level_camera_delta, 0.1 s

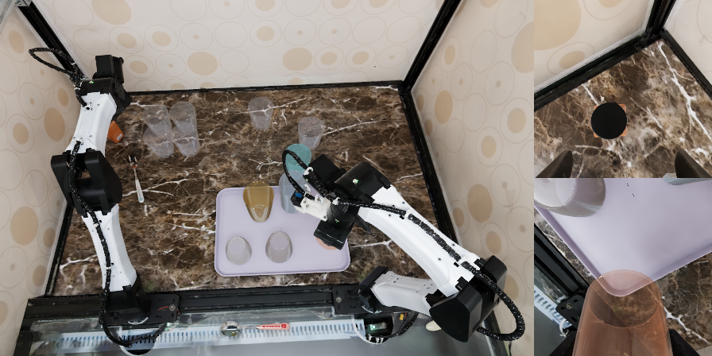R 148 763 250, 0 100 0, 51 0 86, 65. L -496 790 637, -53 76 36, 52 -4 85, 76. Camera 942, -1 89 46, 100 1 0

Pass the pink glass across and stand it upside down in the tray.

R499500501500500501459 L497508494496499501499
